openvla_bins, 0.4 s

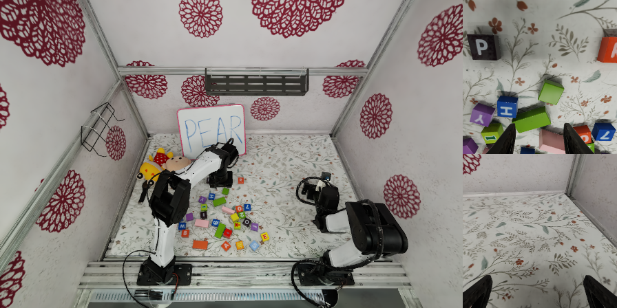R 402 136 928, 21 -51 84, 98 14 -16, 93. L -45 153 923, 0 60 80, 100 -1 0, 46. Camera 884, 0 -64 -77

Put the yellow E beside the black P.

128 128 128 128 128 128 255 152 149 111 129 129 131 129
